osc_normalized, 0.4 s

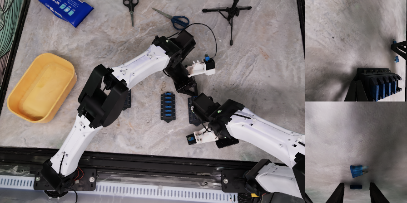R 154 -220 14, 6 -27 -96, 97 25 -1, 37. L 294 -127 19, -40 -57 -72, -83 -12 55, 0. Camera -2 -5 845, 31 3 -95, 1 -100 -3

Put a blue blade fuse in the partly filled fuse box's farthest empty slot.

[0.004, 0.006, 0.000, 0.003, -0.003, 0.005, 0.90, 0.000, 0.000, 0.000, 0.000, 0.000, 0.000, 1.00]
